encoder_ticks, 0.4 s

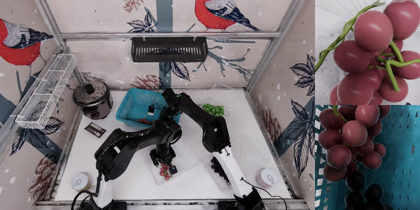R joints 32 150 138 -64 -26 -46, 437 50 42, -3 49 -87, 99 -13 -11, 27. L joints -47 114 79 -62 10 108, 206 39 36, -19 -2 -98, -42 90 7, 62. Camera -118 61 885, 64 0 -77, -1 -100 -1
2410,3754,3619,1322,1757,1520,27,1515,3344,2949,1342,2164,3277,62

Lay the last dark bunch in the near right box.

2410,3762,3601,1315,1768,1522,3,1523,3300,3051,1158,2152,3267,78
